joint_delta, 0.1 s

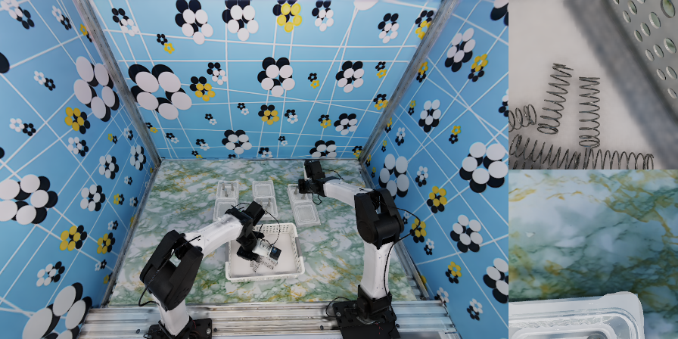R joints 11 119 80 -15 8 11, 516 -232 58, 60 -4 -80, -5 -100 1, 15. L joints -42 103 68 -49 23 80, 203 31 65, -22 -34 -91, -84 54 0, 31. Camera -74 84 878, 66 -7 -75, -10 -99 1

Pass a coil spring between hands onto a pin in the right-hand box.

R500500500500500502485 L500500500500500500499
